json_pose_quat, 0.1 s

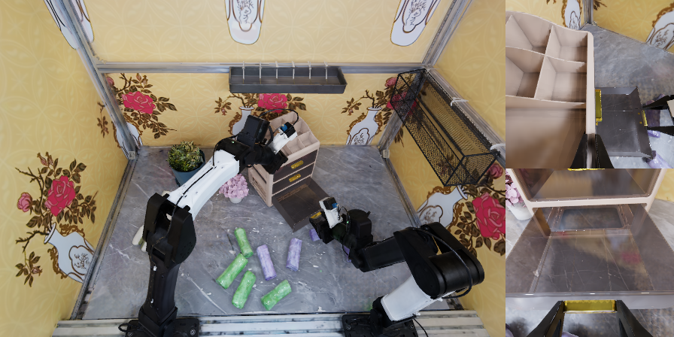R 334 -184 66, 77 46 -45, 51 -86 0, 47. L 439 -55 260, 40 -69 -60, -86 -50 0, 8. Camera -140 63 885, 65 -2 -76, -2 -100 1
{"right": {"position": [0.334, -0.184, 0.066], "rotation": [0.140, -0.820, -0.225, -0.508], "gripper": 0.047}, "left": {"position": [0.439, -0.055, 0.260], "rotation": [0.221, 0.776, -0.446, 0.386], "gripper": 0.008}}

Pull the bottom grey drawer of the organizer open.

{"right": {"position": [0.329, -0.187, 0.068], "rotation": [0.143, -0.818, -0.225, -0.509], "gripper": 0.004}, "left": {"position": [0.437, -0.051, 0.258], "rotation": [0.215, 0.781, -0.448, 0.379], "gripper": 0.000}}
